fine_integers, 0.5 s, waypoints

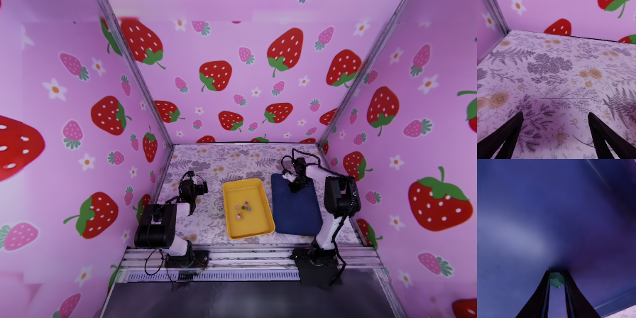R 352 -282 17, 4 3 -100, 56 -83 -1, 20. L 383 305 64, 86 1 -51, 5 -100 7, 93. Camera -105 60 889, 63 0 -78, -1 -100 0
35243,-28247,1689,-29830,-9159,-700,2019,38287,30467,6426,26928,1273,15379,9340

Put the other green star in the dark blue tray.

35233,-28247,2509,-29814,-9151,-611,3235,38293,30470,6440,26927,1266,15387,9340
